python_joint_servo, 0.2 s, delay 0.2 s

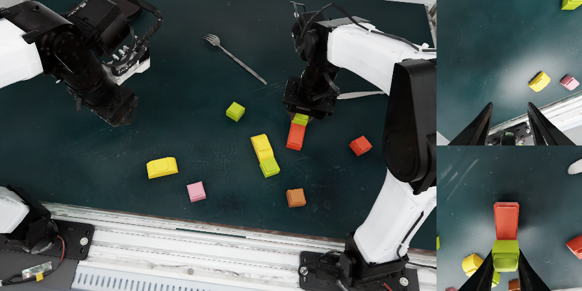R joints 19 107 74 -57 0 28, 319 -195 46, 1 0 -100, -16 -99 0, 31. L joints -30 78 64 -65 0 0, 230 175 134, 16 -9 -98, -49 -87 0, 54. Camera -106 -56 700, 45 5 -89, 12 -99 1
right.servo_j([0.326, 1.862, 1.295, -1.000, 0.004, 0.487])
right.gripper.move(0.031)
left.servo_j([-0.520, 1.365, 1.118, -1.131, -0.008, -0.004])
left.gripper.move(0.054)

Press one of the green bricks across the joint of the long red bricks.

right.servo_j([0.324, 1.948, 1.297, -1.001, 0.003, 0.485])
right.gripper.move(0.000)
